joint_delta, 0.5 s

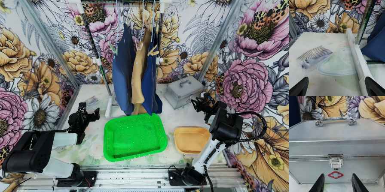R joints -34 120 59 45 -60 -12, 475 -452 113, 89 44 -15, 44 -90 -3, 45. L joints 2 90 21 53 3 -1, 397 305 108, 96 -3 -27, -2 -100 3, 93. Camera -64 -64 795, 65 -1 -76, -1 -100 0

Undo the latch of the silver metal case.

R536527531506538515495
